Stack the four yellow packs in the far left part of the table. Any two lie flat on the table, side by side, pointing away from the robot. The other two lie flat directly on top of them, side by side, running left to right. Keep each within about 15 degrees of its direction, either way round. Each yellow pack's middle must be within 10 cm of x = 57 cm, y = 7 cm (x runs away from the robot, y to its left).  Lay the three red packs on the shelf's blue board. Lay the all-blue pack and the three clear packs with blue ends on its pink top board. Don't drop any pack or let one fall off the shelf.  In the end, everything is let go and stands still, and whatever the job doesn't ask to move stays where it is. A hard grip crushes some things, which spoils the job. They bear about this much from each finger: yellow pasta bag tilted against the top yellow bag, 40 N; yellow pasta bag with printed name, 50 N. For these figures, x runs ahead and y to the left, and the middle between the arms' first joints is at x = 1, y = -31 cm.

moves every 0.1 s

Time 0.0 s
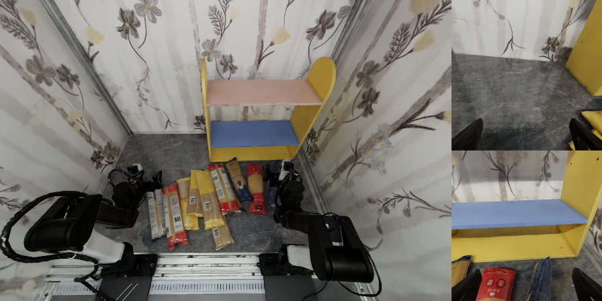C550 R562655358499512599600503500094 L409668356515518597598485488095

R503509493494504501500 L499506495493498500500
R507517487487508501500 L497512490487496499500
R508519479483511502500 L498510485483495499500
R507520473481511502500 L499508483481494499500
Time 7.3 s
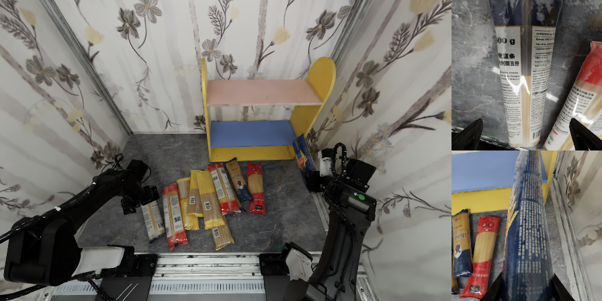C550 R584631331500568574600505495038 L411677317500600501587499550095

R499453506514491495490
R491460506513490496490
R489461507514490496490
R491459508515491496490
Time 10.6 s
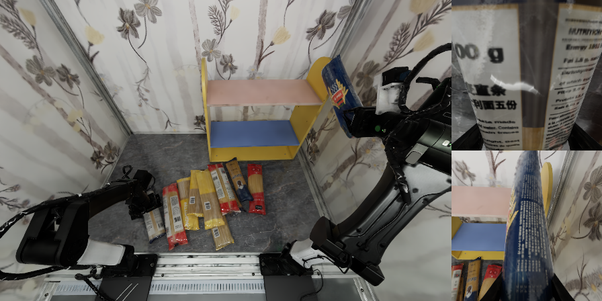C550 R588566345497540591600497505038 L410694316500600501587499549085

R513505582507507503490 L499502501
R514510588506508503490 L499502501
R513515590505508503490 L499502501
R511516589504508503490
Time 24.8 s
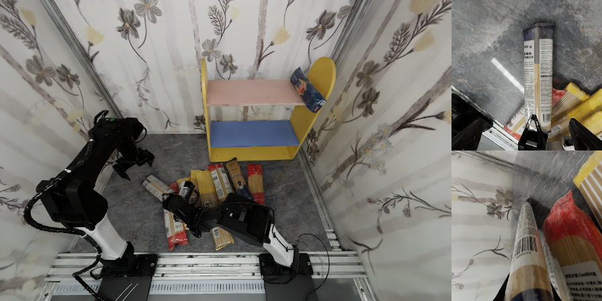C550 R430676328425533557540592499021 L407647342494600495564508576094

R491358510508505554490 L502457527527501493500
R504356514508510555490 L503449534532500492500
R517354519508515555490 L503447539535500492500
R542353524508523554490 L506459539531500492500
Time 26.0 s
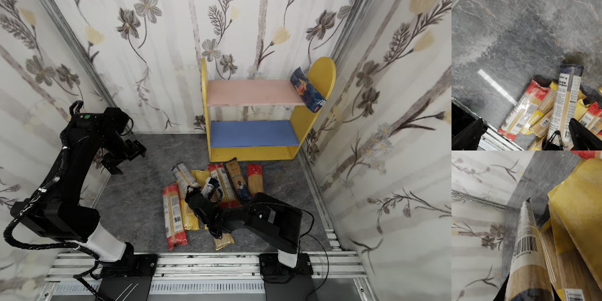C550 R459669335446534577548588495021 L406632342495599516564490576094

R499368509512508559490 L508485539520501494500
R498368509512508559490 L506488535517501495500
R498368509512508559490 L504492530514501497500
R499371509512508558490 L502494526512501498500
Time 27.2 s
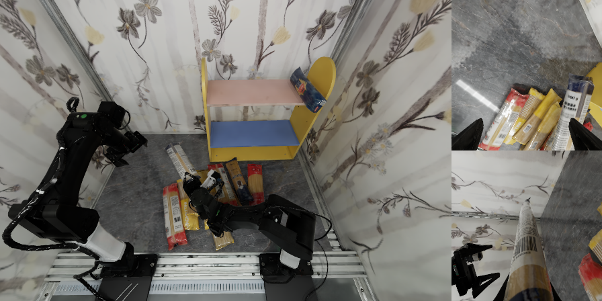C550 R459644338446509584513599498021 L408628352501594533564474572094

R497465498508498517490
R498470498507498514490
R498475498506498512490
R498480498505498509490
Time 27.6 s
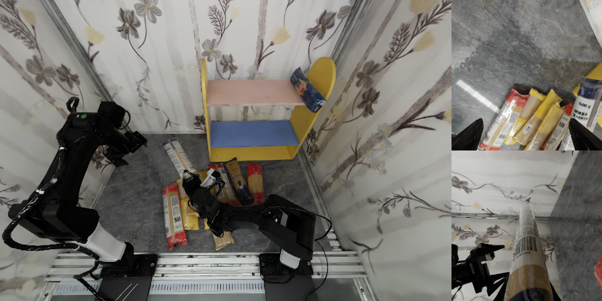C550 R458640338445502584505600501021 L407628352500594533564475572094

R499483499504499508490
R499488499504499506490
R500491499503500504490
R500496500
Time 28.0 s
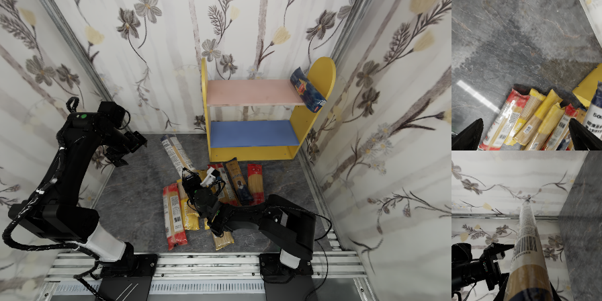C550 R458636338445496583498600504021 L407628352500594533564475573094

R500501500
R499503500
R499504500
R499504500
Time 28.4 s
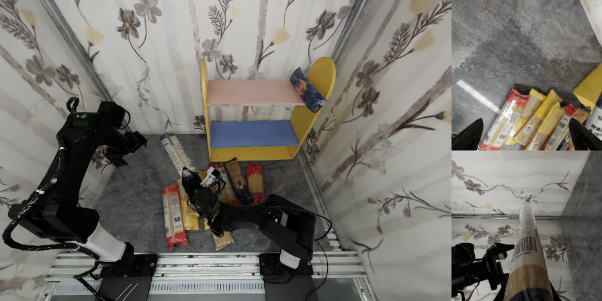C550 R458635338445495583497600505021 L407628351500595533564475573094

R499504500
R499504500
R499504500
R508505500498503496490
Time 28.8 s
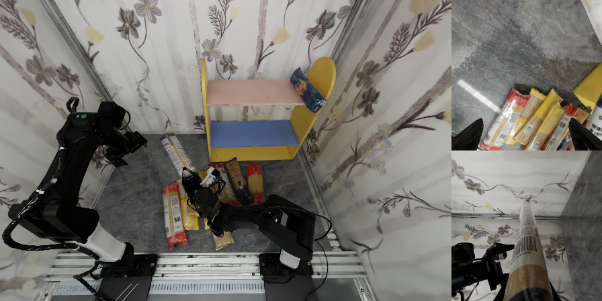C550 R458635338445495583498600505021 L407628351500595532564475573094

R518505500496507493490
R536493495495511490490
R554480491495515489490
R567460487496517491490
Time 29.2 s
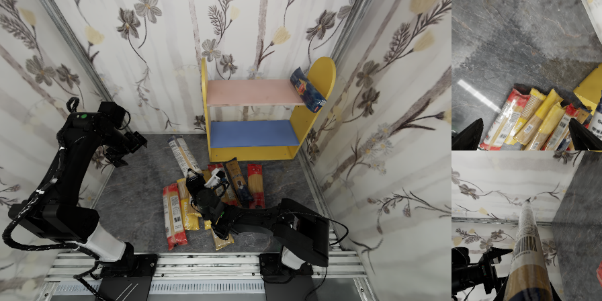C550 R466632336451501587505600502021 L407628351500595532564475573094

R572448486498519494490
R570449488498519494490
R567457489497518491490
R562460493496517488490
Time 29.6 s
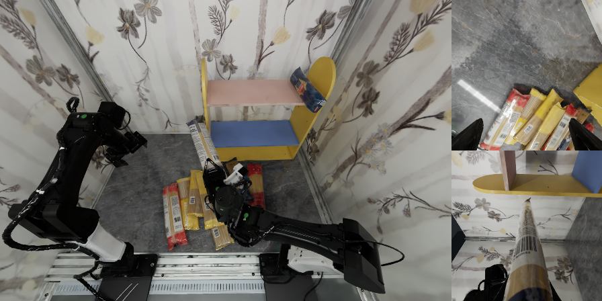C550 R486609332467496594500600504021 L407628351500595532564475573094

R558456494496517487490
R555447494498514490490
R553443494498512493490
R540452503499507495490 L499500501
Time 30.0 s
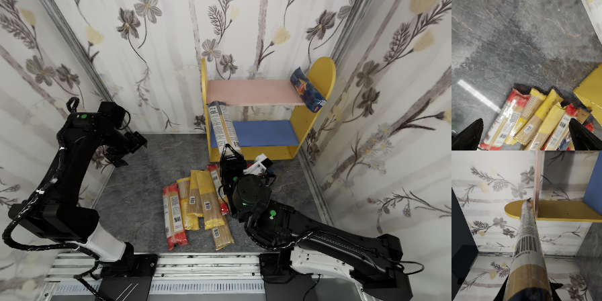C550 R502586329479493598497600507021 L407628351500595532564475573094

R526463512498503496490 L498500502501499501500
R507486535498499495490 L504504500501500503500
R488503553496494493490 L510508499501500506500
R476519572494492491490 L528516496502504510500
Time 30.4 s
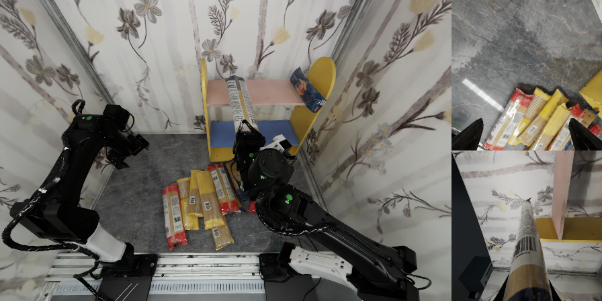C550 R511573340489487599493599512021 L409632350497596529566480572094

R469527581493490491490 L545521494504507512500
R472528582492490493490 L557526491505510513500
R479521580493492496490 L561528492505510513500
R487512571494495499490 L562530494505510513500
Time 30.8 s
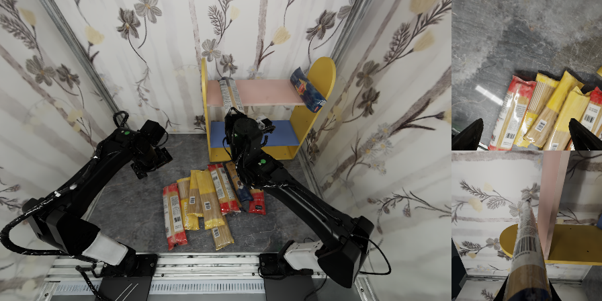C550 R505584369486498599503600503021 L430643343490596528580492559094

R493503562496498502490 L563531494505510513500
R498507543496499503490 L563536493503511513500
R502513529496500504490 L564542492501511514500
R505516514496500503490 L563544491500512514500
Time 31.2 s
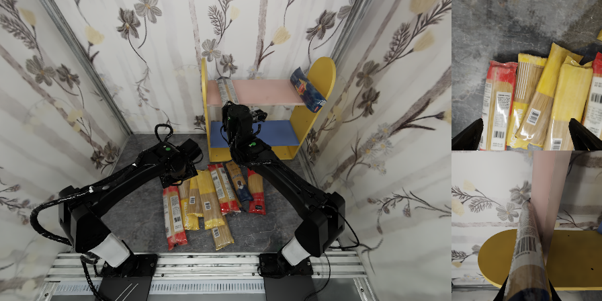C550 R503588384485502599503600499021 L452654337482594530590503543094

R506515508497501503490 L564543490500512514500
R505515505497501502490 L558535492501511512500
R505517505496501501490 L553527495502510509500
R505521504494501501540 L537516498503506506500
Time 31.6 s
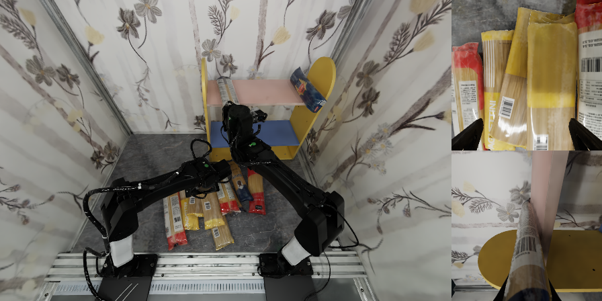C550 R503588384485501599501600499025 L472667332477592531595515527094

R505526504493501500540 L524510500502503505500
R505531504491501499540 L511504502502500504500
R505543505487501496536 L503501504502499503500
R505545505486501495530 L498500503501499503500
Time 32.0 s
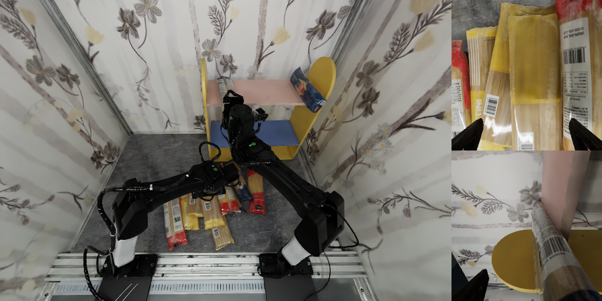C550 R503584384485493599496600506086 L477669332477592532596516524094

R505550505484501494514 L497500503501499503500
R505551505483502492500 L497500502501499503500
R504550506483502492500 L497500502501499503500
R504548506484502492500 L498500502501499503500
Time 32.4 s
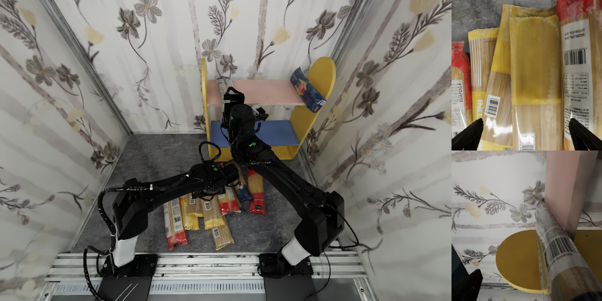C550 R503583384485492599494600508093 L477669332476591533595517525094

R504545505485501492500 L498501502
R504546506484501492500
R504548506484501491500
R504549506483501491500
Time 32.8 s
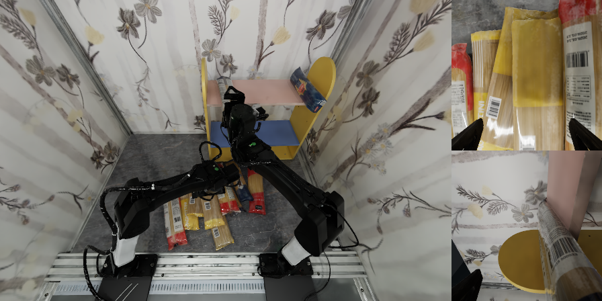C550 R503582384486490598493599509093 L477669333474591533595518525094

R504549506483501491500
R504549506483502491500
R504550506483502491500
R503549506483501491500
R501547505484501491500
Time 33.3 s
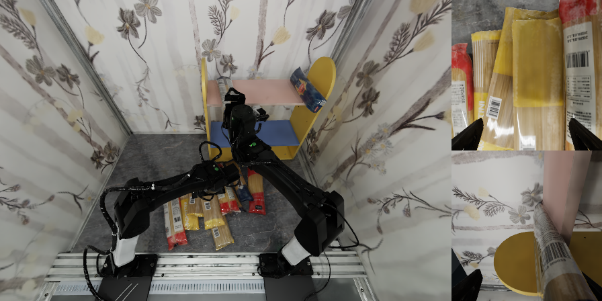C550 R504585385486493599495600506093 L477669333474591533595518525094

R500540503485500492500
R499532501488500493500
R499526501490500494500
R499520500492500495500
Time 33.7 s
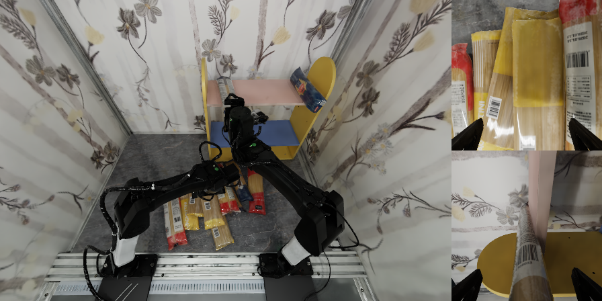C550 R504591385487501599499600498093 L477669333474591533595518525094

R499515500494500497500
R499510500496500498500
R499505500
hold
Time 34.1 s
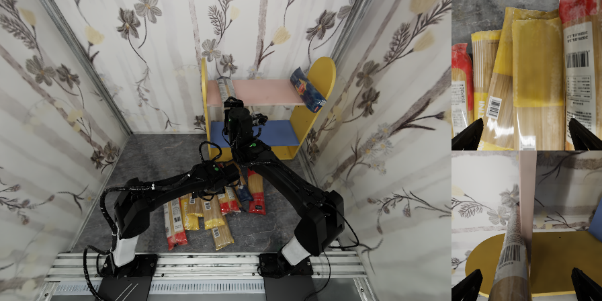C550 R504594385487506599501600494093 L477669333474591533595518525094

hold
hold
hold
R500498501
R500498501
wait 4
R503498491501502500500 L501509500
R507498482501503500500 L502517500500500498500
R508499459501501498500 L501526500
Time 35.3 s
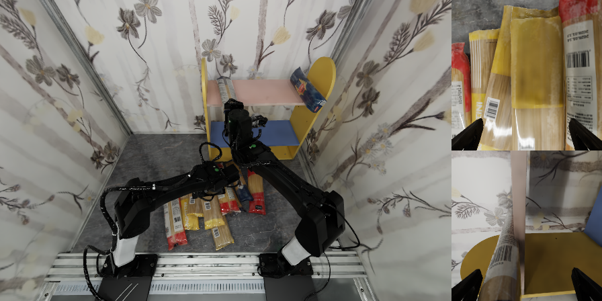C550 R505597384488509599503600492093 L476671332474591533595518525094

R507493436502499497500 L500531499500499499500
R501488425506488489500 L504525500
R496492428508479481500 L508520501500499499500
R497508440508472470500 L514512503
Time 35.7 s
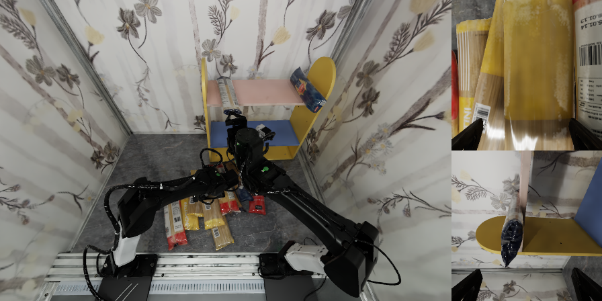C550 R506595362476506597512599497093 L476679332472591532595520526094

R493520448508467463500 L519507504
R501534459505467458500 L517507504
R512544468503470456500 L510508502501501497500
R526553480500474454500 L504509500501500497500
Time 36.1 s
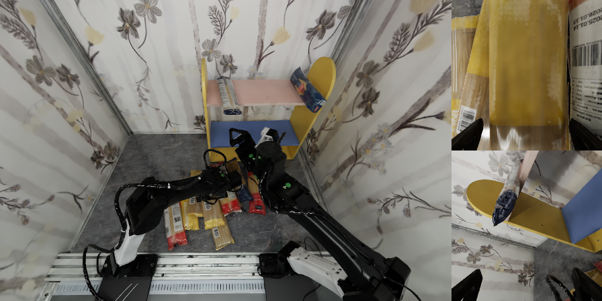C550 R511603351455514588545589508093 L479682333471591531594521526094

R532561486498476452500 L503513499501500497500
R537565490497478451500 L504510500
R539567490496479451500 L505506501501500497500
R540565490495480452500 L506503501501500497500
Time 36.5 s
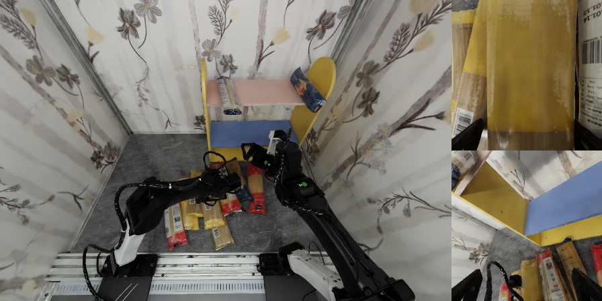C550 R527620351456539581578561513093 L478684332471590531594522526094

R541562491495481453500 L506503501501500497500
R542563493493481454500 L506503501501500497500
R543565494492482454500 L505503501501500497500
R540562493490484459500 L505503501501500497500
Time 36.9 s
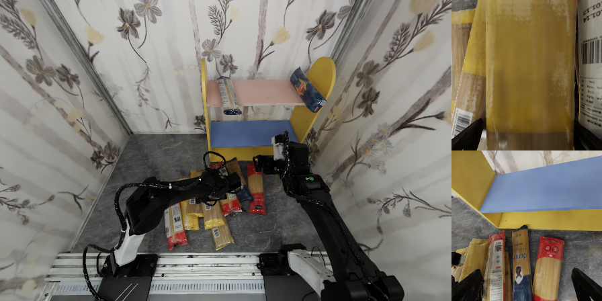C550 R542636351469560574595524521093 L478684333471591531594521526094

R536557492490485464500 L505502501
R526544493491490475500 L505501501
R518534493492494485500 L505501500
R509521493494496492500 L504500500
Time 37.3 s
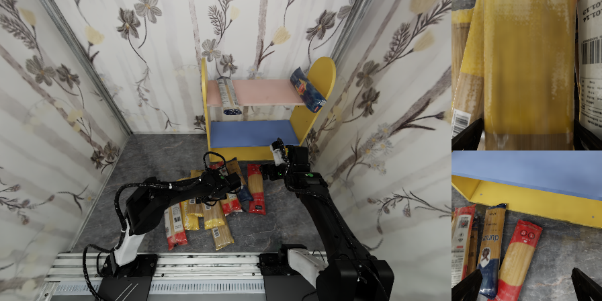C550 R550646351478571567596503528093 L478685333471590532594521526094

R505514494496498496500 L504500500
R502511494496498498500 L504500500
R501511494496499499500 L504500500
R501511494496499499500 L504500500
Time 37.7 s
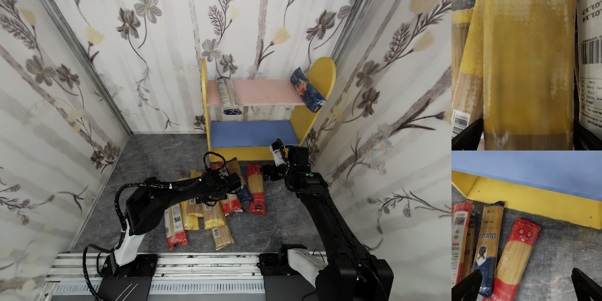C550 R551647351479572567596501530093 L478685333472590532594521526094

R501511494496499499500 L504500500
R501510494496499499500 L504500500
R501507496 L504500500
R500504498 L503500500
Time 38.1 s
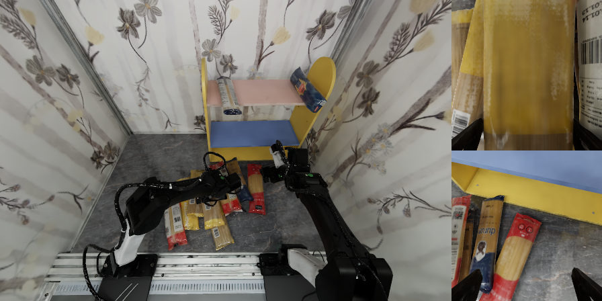C550 R551649349479574564595501530093 L478685333471590532594521526094

L504500500
L503500500
L503500500
L503500500
L503500500500500498494
L503500500500500498494
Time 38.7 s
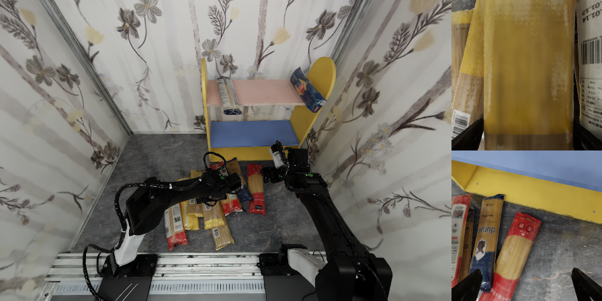C550 R551650349479574564595501530093 L478685333471590532594521526091

L503500500500500498489
L503500499499500498489
L502500498499500498489
L502500498499500499489
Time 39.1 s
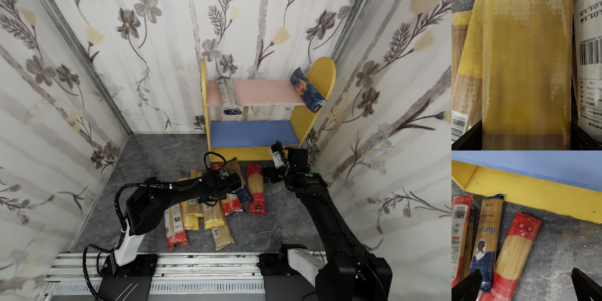C550 R551650349479574564595501530093 L479685333472590533595520526084

L501500498499500499489
L501500498499500499494
L501500498499500499494
L501500498499500499494
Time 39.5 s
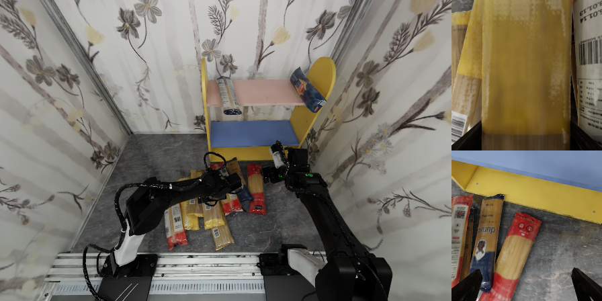C550 R551650349479574564595501530093 L479685333472590533595520526083

L501500498499500499504
L499500497498500500500
L498500496
L494492494497500502500
L490485491495500504500
L489468490495500505500
L489451490495500505500
L491439493496500504500
L492432499501500503500
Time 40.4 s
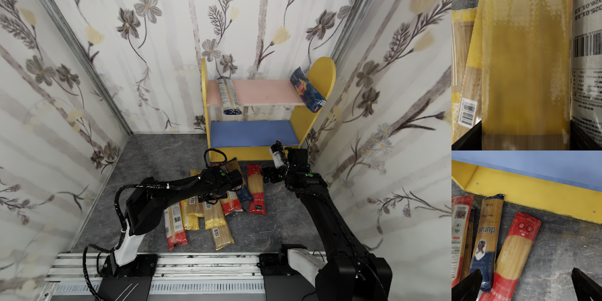C550 R551650349479574564595501530093 L481678332474592528595519525083

L494439503504500502500
L493449503505501502500
L488460501504501503500
L486466500503500504500
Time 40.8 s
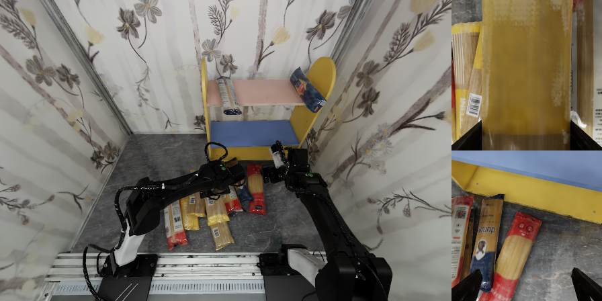C550 R551650349479574564595501530093 L484672333477593530595516526083

L486468500503500504500
L486468500503500504500
L487469501504500503500
L487469501504500503500
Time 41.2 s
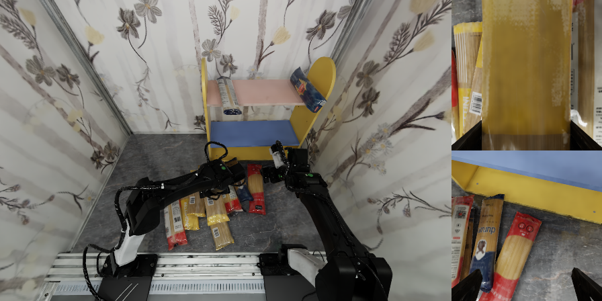C550 R551650349479574564595501530093 L483671333476593529595517526083

L487472501504500503500
L487475501503500504500
L488482501503500504500
L490491501502501504500
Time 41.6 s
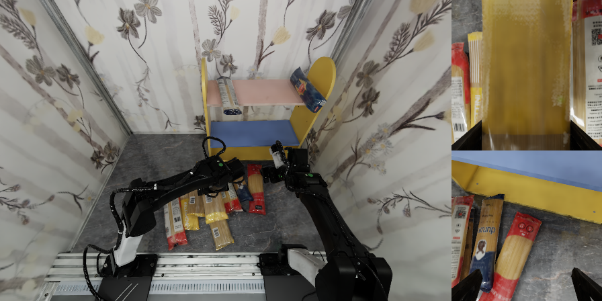C550 R551650349479574564595501530093 L482663333476591532595516526083

L493500500500501503500
L496504500
L499506499
L499506499
